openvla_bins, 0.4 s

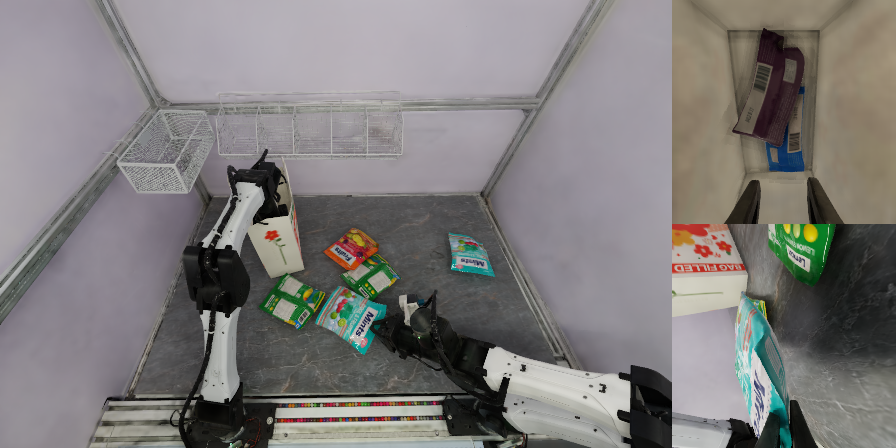R 96 266 691, -72 0 69, 46 75 48, 8. L -184 23 841, 4 50 86, 97 -24 9, 33. Camera 792, 0 -64 -77

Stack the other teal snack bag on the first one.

183 95 136 163 142 168 0 129 92 90 166 120 125 89
